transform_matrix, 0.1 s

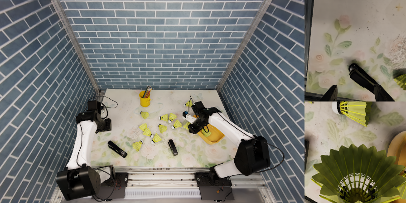R 270 -210 115, 11 12 -99, 61 -79 -3, 28. L 247 348 189, 30 5 -95, 17 -99 0, 52. Camera -122 62 883, 64 0 -77, 0 -100 0
right matrix: 0.780 0.615 0.113 0.270 0.603 -0.788 0.122 -0.210 0.164 -0.027 -0.986 0.115; gripper: 0.028
left matrix: 0.941 0.166 0.296 0.247 0.159 -0.986 0.049 0.348 0.300 0.001 -0.954 0.189; gripper: 0.052

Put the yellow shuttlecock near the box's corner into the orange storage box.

right matrix: 0.980 0.159 0.118 0.293 0.157 -0.987 0.025 -0.239 0.121 -0.006 -0.993 0.122; gripper: 0.000
left matrix: 0.940 0.165 0.297 0.247 0.157 -0.986 0.049 0.348 0.301 0.001 -0.954 0.189; gripper: 0.053
